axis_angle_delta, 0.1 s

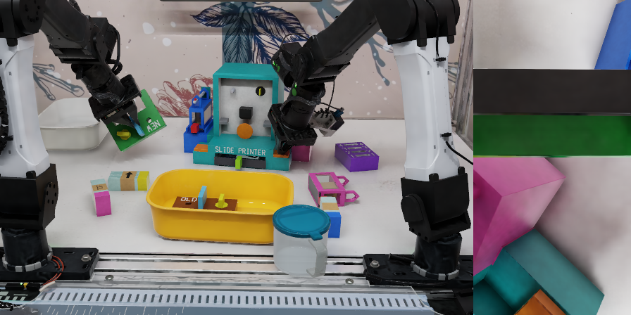R 385 -97 49, 43 22 -88, -81 -34 -48, 0. L 395 219 105, 54 -32 -78, 20 -85 48, 8. Camera -704 -27 467, 93 2 -37, 3 -100 0

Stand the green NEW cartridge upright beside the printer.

right position: 0.1 0.0 -0.5; rotation: -0.55 0.56 -0.62 0.5
left position: -1.0 -0.1 0.2; rotation: -0.47 0.72 0.51 26.3; gripper: 0.0
